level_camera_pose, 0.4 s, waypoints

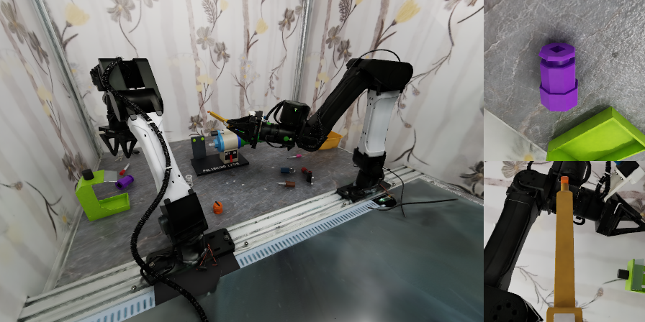R -32 192 582, -98 -15 15, -13 98 13, 16. L -413 299 598, -13 98 -18, 96 7 -27, 51. Camera 430, 0 48 88, 100 0 0
R492548395402485515487598513016 L397575400487598482596507473051

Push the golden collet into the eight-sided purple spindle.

R492548395402485514487598512000 L395580397492597476597502475052
